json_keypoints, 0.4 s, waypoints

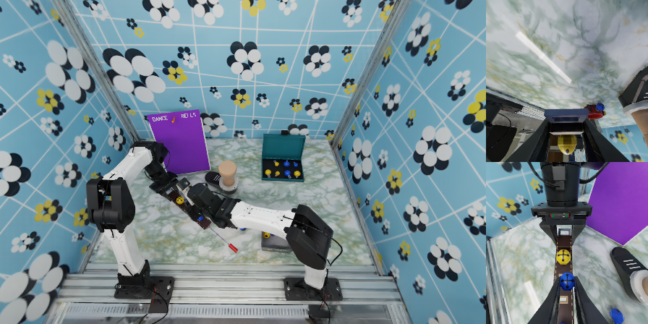R 265 157 173, 49 66 -57, 79 -61 -3, 20. L 322 247 115, -23 -28 -93, 79 -62 -1, 40. Camera -110 -53 880, 63 1 -78, 1 -100 0
{"right": {"points": [206.3, 77.9, 241.1, 249.2, 169.6, 173.6, 280.8, 145.2, 172.4]}, "left": {"points": [349.9, 279.9, 226.5, 345.4, 228.1, 114.3, 298.2, 265.1, 115.1]}}

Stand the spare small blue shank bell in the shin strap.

{"right": {"points": [205.3, 86.8, 226.1, 258.5, 174.6, 163.1, 274.2, 162.2, 162.3]}, "left": {"points": [350.0, 279.9, 226.4, 329.9, 240.5, 114.4, 314.2, 252.8, 114.7]}}
